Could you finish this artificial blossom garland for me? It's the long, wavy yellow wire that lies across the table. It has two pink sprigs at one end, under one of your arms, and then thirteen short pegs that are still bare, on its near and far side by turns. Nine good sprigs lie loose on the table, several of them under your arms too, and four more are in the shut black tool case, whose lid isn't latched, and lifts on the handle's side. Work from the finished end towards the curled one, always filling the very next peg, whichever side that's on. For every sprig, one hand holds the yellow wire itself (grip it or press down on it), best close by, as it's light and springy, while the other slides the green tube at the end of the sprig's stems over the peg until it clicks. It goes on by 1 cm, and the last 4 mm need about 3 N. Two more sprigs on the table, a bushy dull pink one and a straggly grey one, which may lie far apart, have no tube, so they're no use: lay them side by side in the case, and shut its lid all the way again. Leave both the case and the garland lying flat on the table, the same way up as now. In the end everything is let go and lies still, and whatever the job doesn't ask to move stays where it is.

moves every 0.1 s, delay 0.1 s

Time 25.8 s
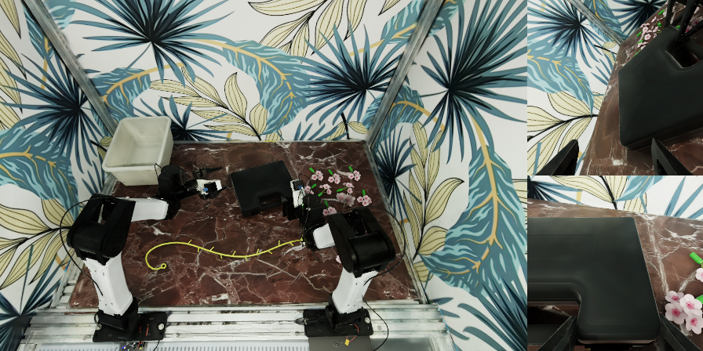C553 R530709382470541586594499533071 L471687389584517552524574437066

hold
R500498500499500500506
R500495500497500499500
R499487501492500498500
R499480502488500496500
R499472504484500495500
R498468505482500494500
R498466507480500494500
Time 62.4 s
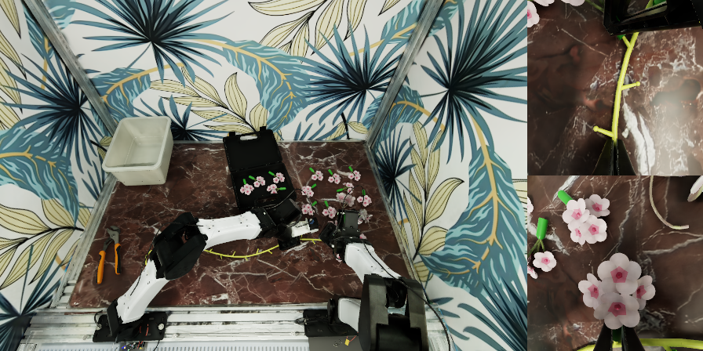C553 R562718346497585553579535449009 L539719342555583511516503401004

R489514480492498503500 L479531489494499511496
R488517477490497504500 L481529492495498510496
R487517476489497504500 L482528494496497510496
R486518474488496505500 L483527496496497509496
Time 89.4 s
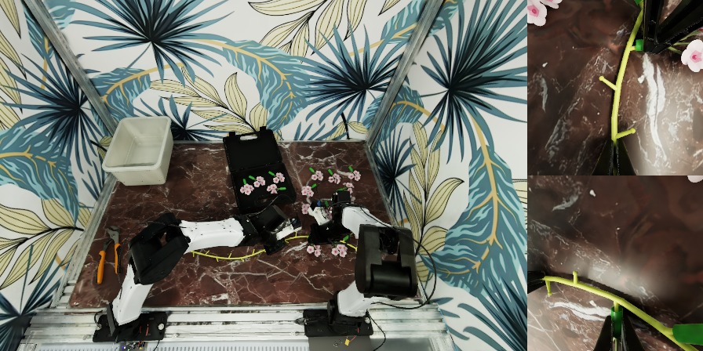C553 R546719340458590507588540525009 L525719341551583522537503407004

R501495536500500493500 L496530445486518507496
R501497537497501492500 L497529446486518507496
R502496536502502493500 L498529445486518507496
R503496534508502494500 L498529444485518506496
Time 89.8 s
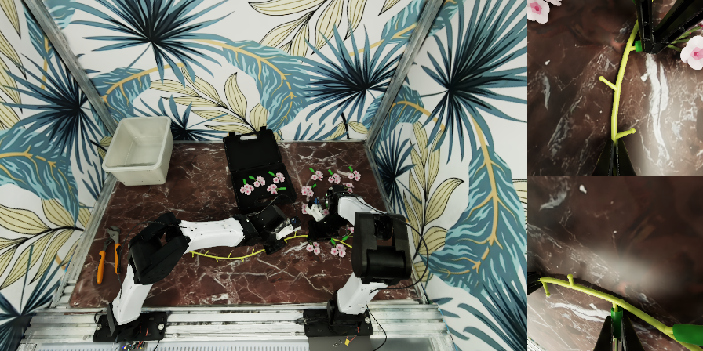C553 R545719340461592491590540520009 L524719342550584523537503407004

R504494532519501497500 L499529443485519506496
R505492531526501500500 L499529443485519506496
R506490529532500502500 L499529443485519506496
R506488528535499504500 L499529443485519506496
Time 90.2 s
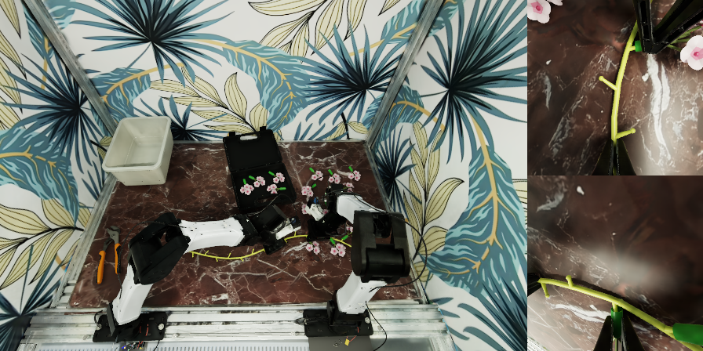C553 R545719340461592496590539521009 L524719342550584523537504407004

R505488528529499502500 L499529443485518506496
R505488530524499500500 L498529444485518506496
R504490531519499499500 L498529445486518507496
R504490531518499499500 L497529445486517507496
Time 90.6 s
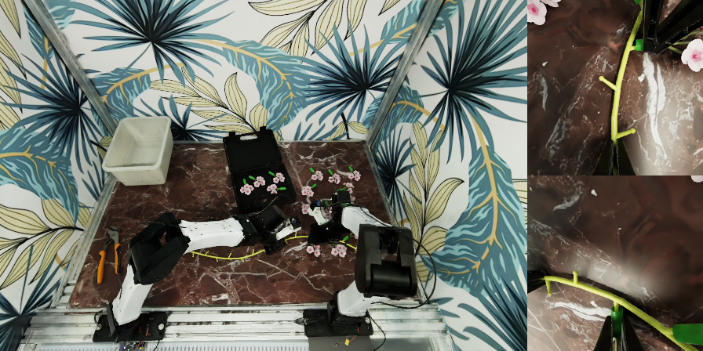C553 R546719340457590507588540525009 L525719341550584522536503407004

R504490531518499498500 L497529445486517507496
R504490531518499498500 L497530445486517507496
R504490531518500498500 L497530445486517507496
R504490531518500498500 L497530445486517507496
R504491525513500497500 L496529450487516507496
R505493518509500497500 L495529455488514507496
R505495507501500495500 L492529463490511508496
R506497496493500493500 L490529471492508508496
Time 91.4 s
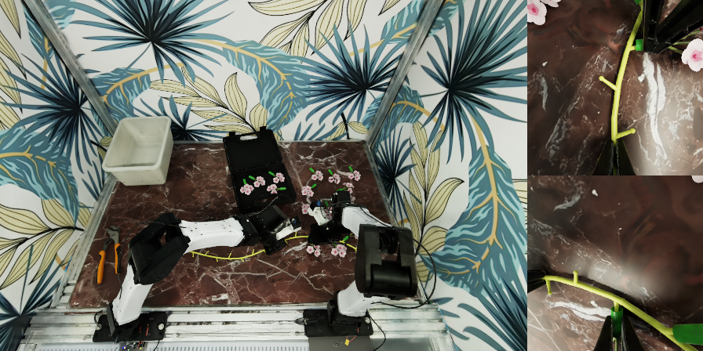C553 R546719339457590506588540526009 L525719341550584522536503407004

R507499489488501492500 L488529477493505509496
R507501484485501492500 L485529485495502510496
R507501485488502493512 L485529486495502510496
R507501486491501494512 L485529486495502510496
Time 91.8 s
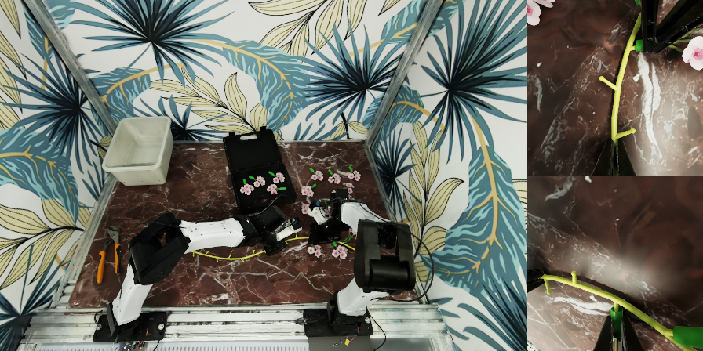C553 R546719338460592499589539523011 L525719340551584521535502406004

R507501488493501494508 L486528487496502509496
R506504484492501494500 L486528487495502509496
R506505482492501494500 L486528487495502509496
R506506483492501494500 L486528487495501509496
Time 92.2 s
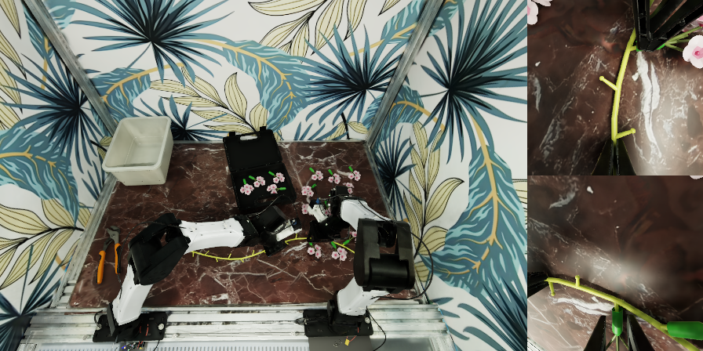C553 R546717339460592499589539522020 L525719340551584520534502406004

R511495485493501494500 L486528487495501509496
R515483489495500495500 L486528487495501509496
R516474498498495495500 L486528487495501509496
R515468508501489495500 L486528487495501509496
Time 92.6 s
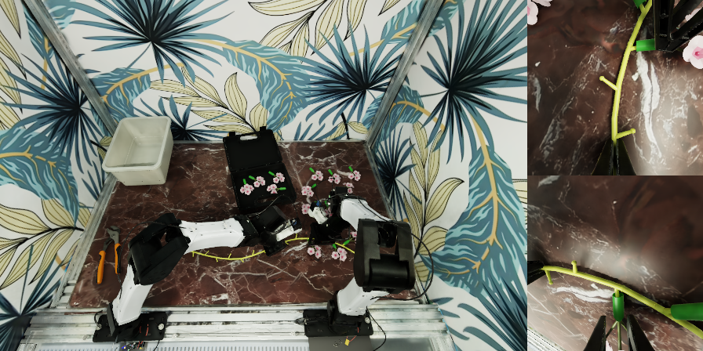C553 R548714337463593493590538520020 L525719340551584520534502406004

R513476512501481494500 L486528487496501507496
R511487511500476493500 L485529487496501506496
R510499509498473493500 L485530486497501503496
R509505509498472492500 L485530487497501501496
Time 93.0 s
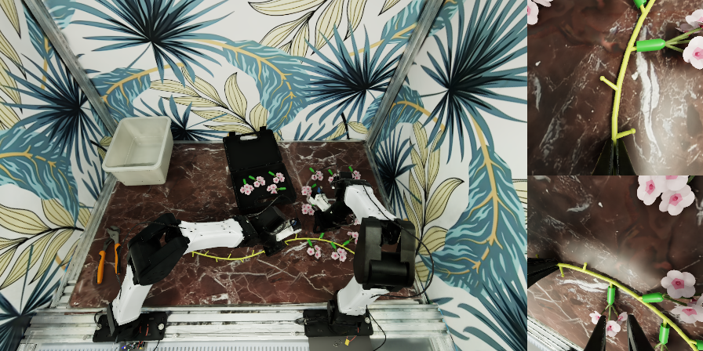C553 R551707344469595492587532537020 L524719340552583521534502406004

R508504511499471493500 L486531487498501499496
R509503514501471493500 L488531488497501499496
R509503515502471493500 L489531489496501501496
R509504515502470493500 L489531490495501503496
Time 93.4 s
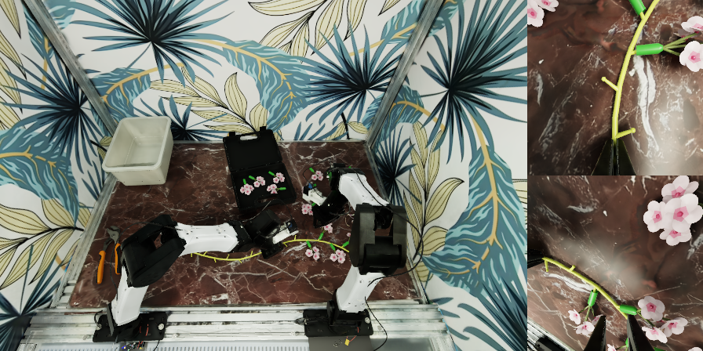C553 R553707350477596488576526560020 L524719339557579524535504406004

R509504515502470493500 L490531489494501504496
R510504516502470494500 L490531488494502505496
R510504516502470494500 L490531488494502505496
R510504516502470494500 L490531488495502505496
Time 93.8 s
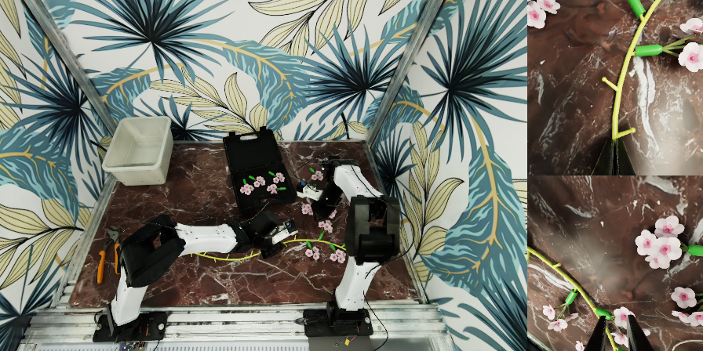C553 R554707358485598488558519579020 L524719339558578524535503406004

R509504516502470494500 L490531488495502505496
R509505517502470495500 L490531488495502506496
R509505517502470495500 L489531489494501506496
R509505517502470496500 L489531490494501506496
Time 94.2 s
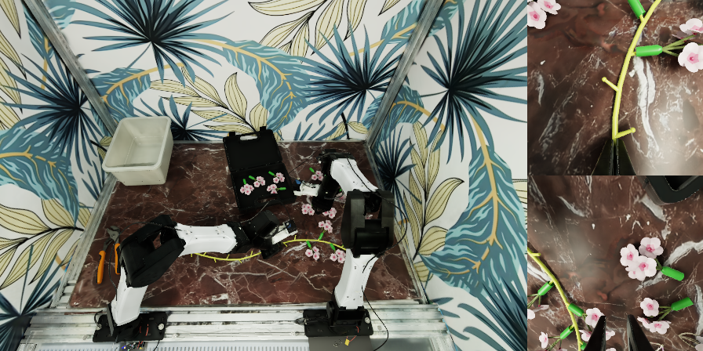C553 R556707365491599490535512593020 L524719339558578524535503406004

R508505517503470496500 L489531490494501506496
R508505518503470496500 L489531489494502506496
R508507518503470497500 L490531489494502506496
R508509520503470497500 L490531489495502506496
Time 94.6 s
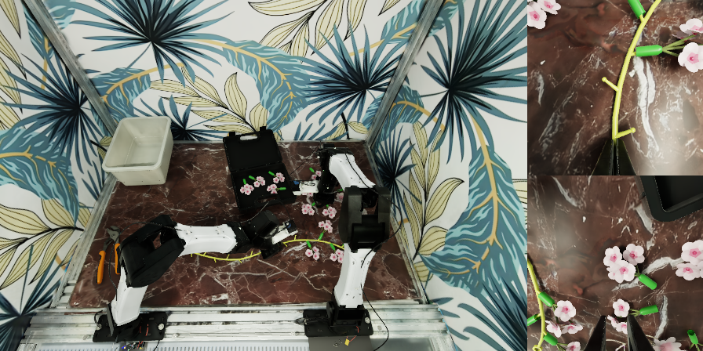C553 R557707371495600493512507599020 L524719339558578524535503406004

R507509514502477498500 L490531488495502506496
R507511513502480498500 L490531488495502506496
R507511512502482498500 L489531489495501506496
R507511513502483498500 L489531490495501506496
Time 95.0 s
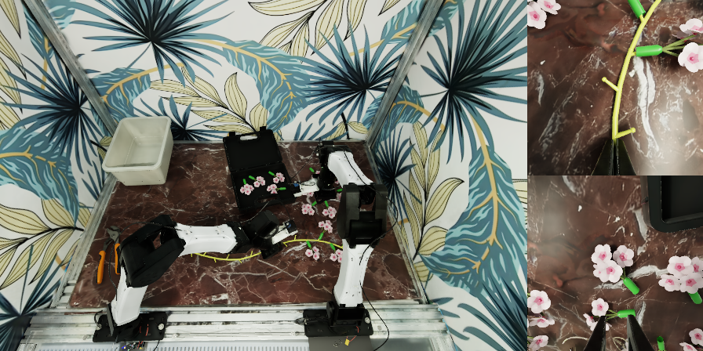C553 R558708376496600496488503599020 L524719339558578524535503406004

R507511512501486498500 L489531490494501506496
R507511510501487498500 L489531490494501506496
R508511510501488498500 L489531490495501506496
R507511509501488498500 L490531489495502506496
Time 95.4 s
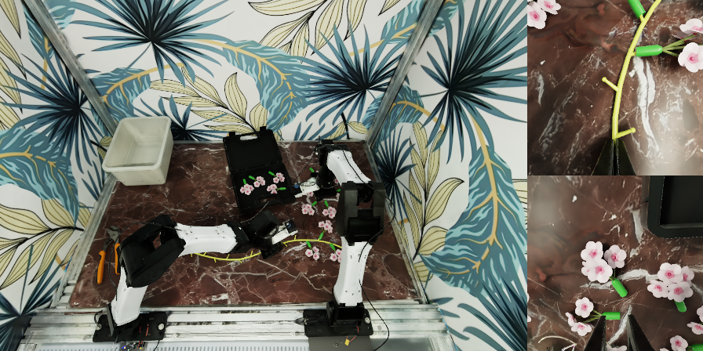C553 R558709379496600498477501597020 L524719339558578524535503406004

R507511510501489498500 L489531489494502506496
R506510507501492498500 L489531490495501506496
R507508504500495498500 L489531489495502506496
R506507502499497498500 L490531489495502506496
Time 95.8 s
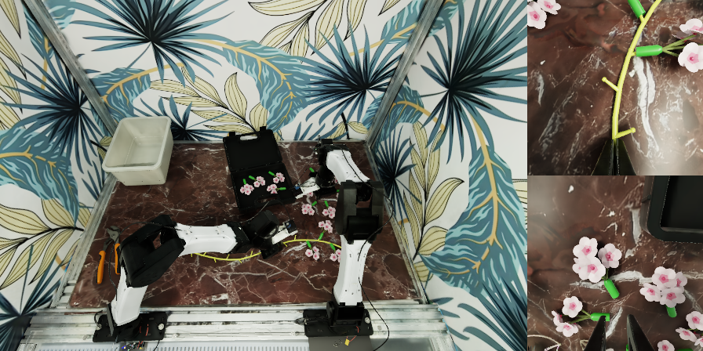C553 R558710382496600500468499595020 L524719339558578524535503406004

R506507501499498498500 L489531489495501506496
R506507501 L489531489495502506496
R507508500 L489531490495501506496
R506507500 L489531490495501506496
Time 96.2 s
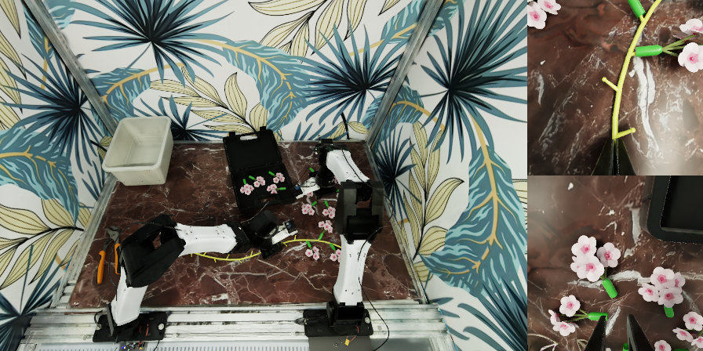C553 R558711382496600500466499594020 L524719339558578524535503406004

R505505500 L489531489495501506496
R503502500 L489531490495501506496
L489531490494501506496
L489531490495501506496
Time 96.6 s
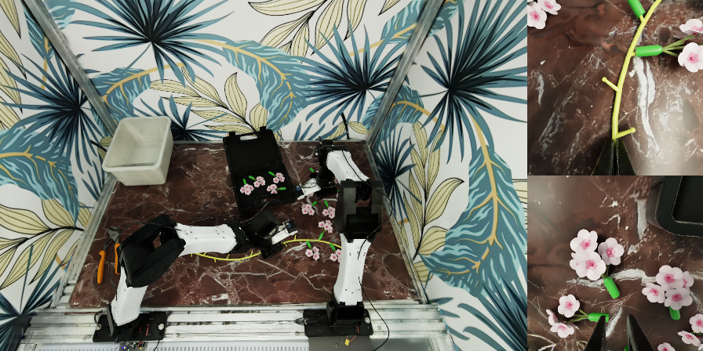C553 R559712382498600499466500594020 L524719339558578524535503406004

L489531489495501506496
R494505495500500500506 L489531489494502506496
R490509491500500500506 L489531490494501506496
R489511488 L489531490495501506496
R491509491 L490531488495502506496
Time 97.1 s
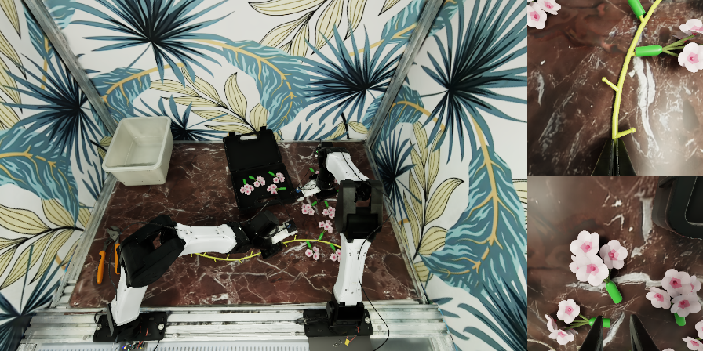C553 R559716380498600497466503594025 L524719339558578524535503406004

R492504497 L489531489495502506496
R494502500503500500500 L489531490495501506496
R495501500 L489531490495501506496
R495501499 L489531489494501506496
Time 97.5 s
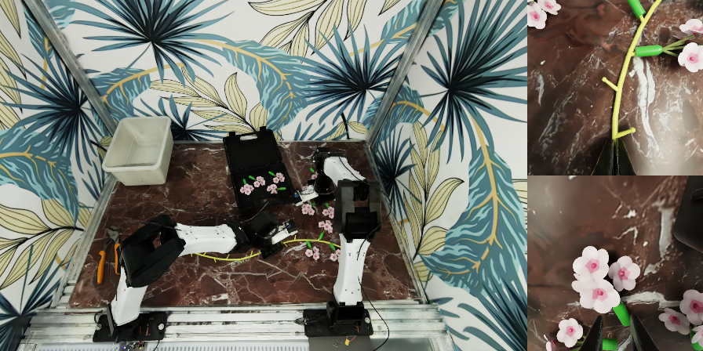C553 R558719380498600497465502594025 L524719339558577524535503406004

R495503498 L489531490494501507496
R495505497 L489531490495501506496
R495505497 L489531489495502506496
R495504497 L489531490495501506496
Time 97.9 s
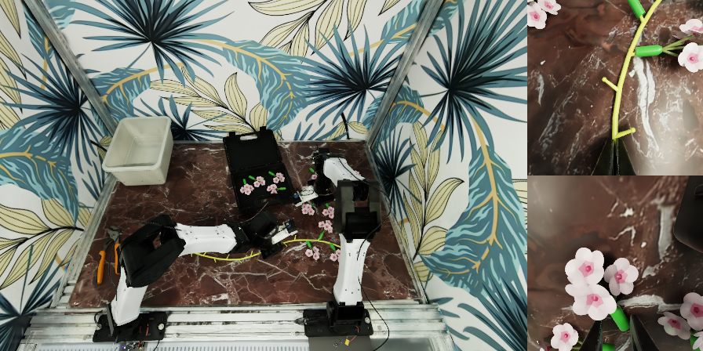C553 R558720380498600499465500594025 L524719339558577524535503406004

R495503496 L489531490494501507496
R495501496 L489531489494501507496
R495501495 L489531490495501506496
R495501495 L489531490495501506496
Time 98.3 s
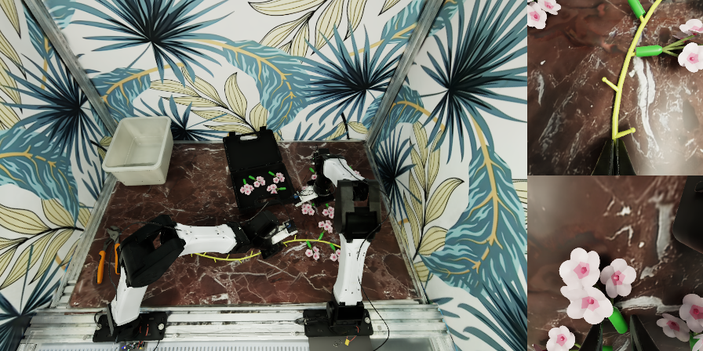C553 R558721380498600499465500594025 L524719339558577524535503406004

R496500495 L489531490495501507496
R496500495 L489531490495501507496
R496500496 L489531490495501507496
R496500496 L489531490495501507496
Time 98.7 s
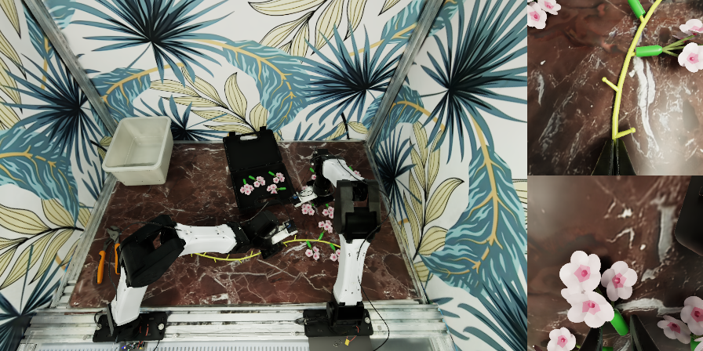C553 R558721380499600500466500594025 L524719339558577524535503406004

R497500496 L489531490494501507496
R497500496 L489531490495501507496
R496500495 L489531490495501507496
R495500494 L489531490494501507496
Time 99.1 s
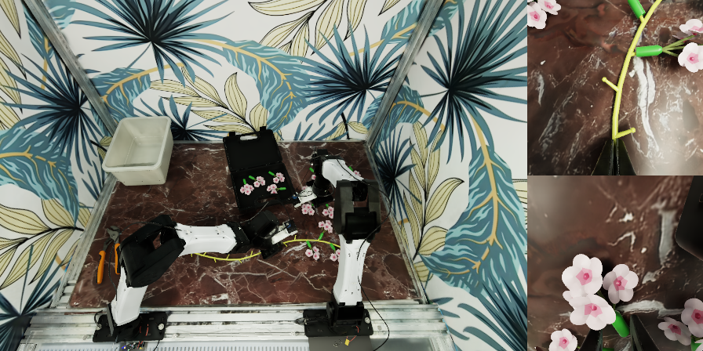C553 R557721380499600500466500594025 L524719339558577524535503406004

R495500495 L489531490494501507496
R497500497 L489531490495501507496
R498500499 L489531489495501507496
L489531490495501507496
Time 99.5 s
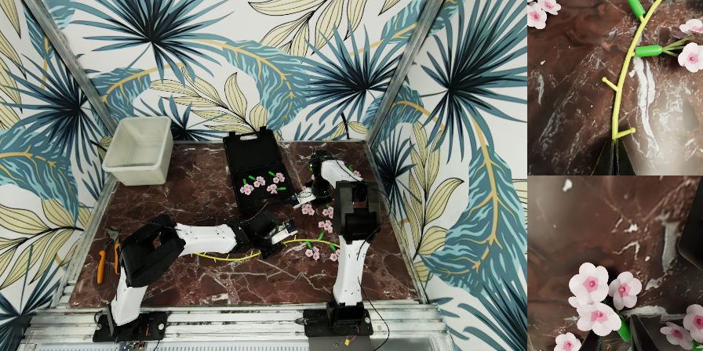C553 R557721379499600499466500594025 L524719339558577524535503406004

L489531490495501507496
L489531490495501507496
L489531490495501507496
L489531490495501506496
R499500499500500501481 L489531490495501507496
R499500499500500501481 L489531490495501507496
R500499501500500501491 L489531490494501507496
L489531490494501507496
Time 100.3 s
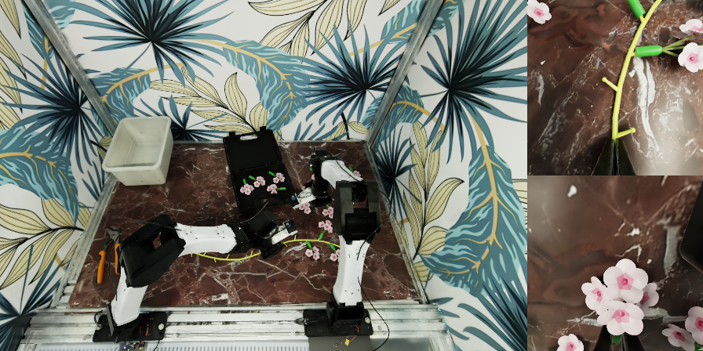C553 R556721378498600498466501594010 L524719339558577524535503406004

L489531490495501507496
R502499502 L489531489495501507496
R503486503 L489531490495501507496
R504473503 L489531490495501507496
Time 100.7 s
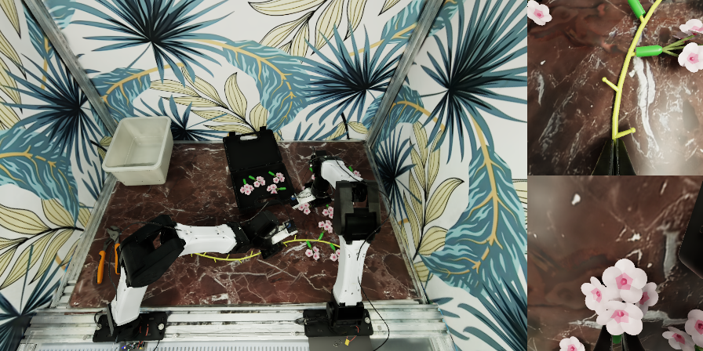C553 R555721377497600497466502594010 L524719339558577524535503406004

R506461498499508499500 L489531490495501507496
R508451494498515499500 L489531490495501507496
R508453488496522500500 L489531490494501507496
R508457484494525501500 L489531490495501507496
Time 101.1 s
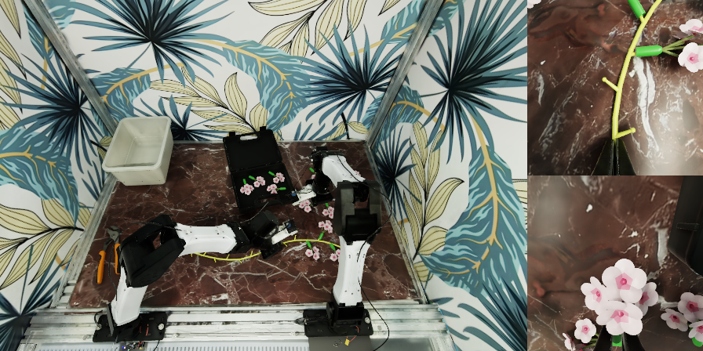C553 R555714376497600493472505596009 L524719339558577524535503406004

R507468483493527502500 L489531490495501507496
R507478483493528502500 L489531490495501507496
R505484485493529503500 L489531490495501507496
R503485487494529504500 L489531490495501507496
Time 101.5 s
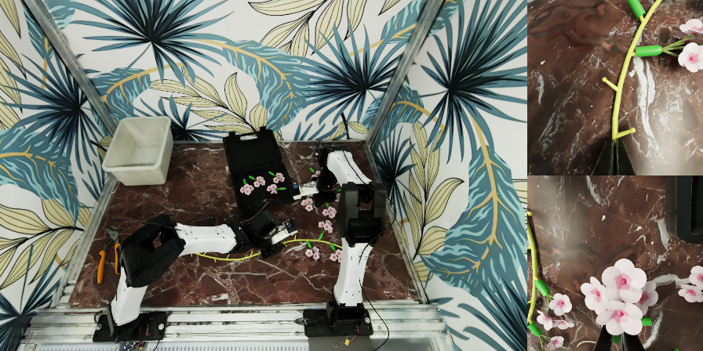C553 R556707369492598484499515599009 L524719339558577524535503406004

R503486487495529504500 L489531490494501507496
R502487486495529505500 L489531490495501507496
R501488486495529506500 L489531490495501507496
R501489487496528506500 L489531490495501507496
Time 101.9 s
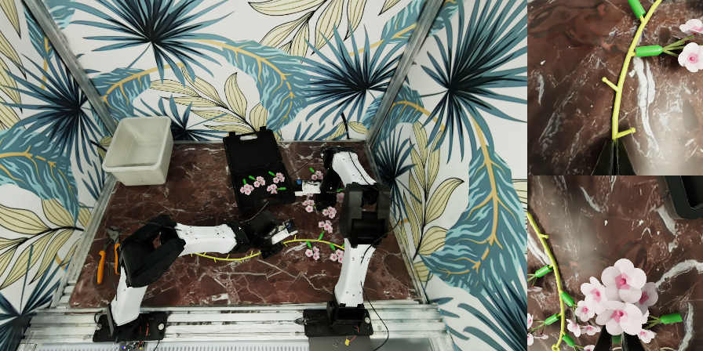C553 R556707364482596480525524594009 L524719339558577524535503406004

R500490488496528507500 L489531490495501507496
R499490489497528507500 L489531490494501507496
R496489493499528508500 L489531490495501507496
R494490497500528508500 L489531490495501507496
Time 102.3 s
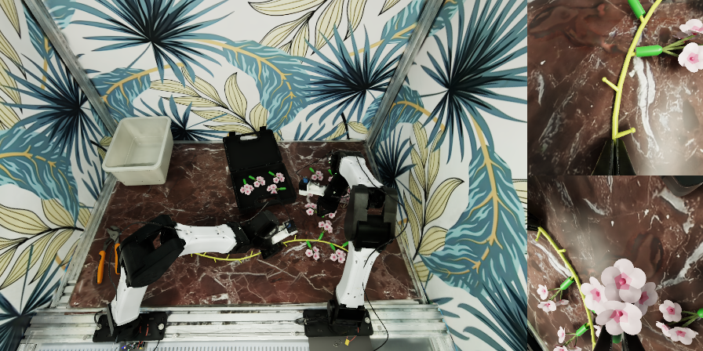C553 R556706358472593478544533583009 L524719339558577524535503406004

R491490501501528509500 L489531490495501507496
R490491504502529509500 L489531490495501507496
R488491506503529509500 L489531490495501507496
R486491508504529509500 L489531490495501507496
